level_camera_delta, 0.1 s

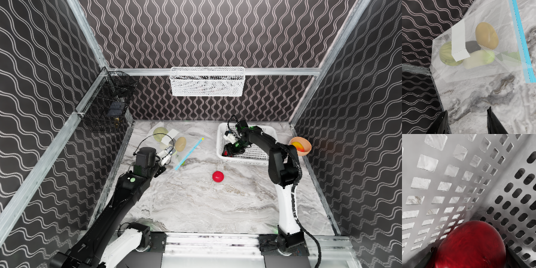R 147 837 536, -49 87 4, 81 43 41, 66. L -208 666 413, 1 59 81, 62 63 -47, 40. Camera 884, -1 77 64, 100 1 0

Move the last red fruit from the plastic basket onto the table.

R501501500501500499491 L500500500500500500501
